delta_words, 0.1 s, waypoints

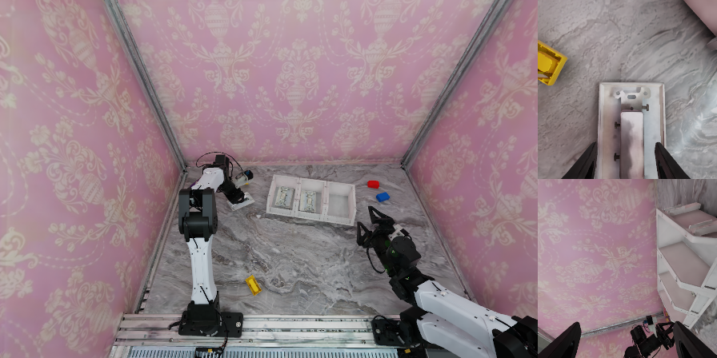R 310 701 427, -16 10 98, -23 96 -14, 80. L -161 850 635, 28 93 23, 57 2 -82, 49. Camera 897, -2 76 65, 100 3 0

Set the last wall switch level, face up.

R right 0 tipaway 0 L right 2 down 10 near 3 tipnear 1 close 40
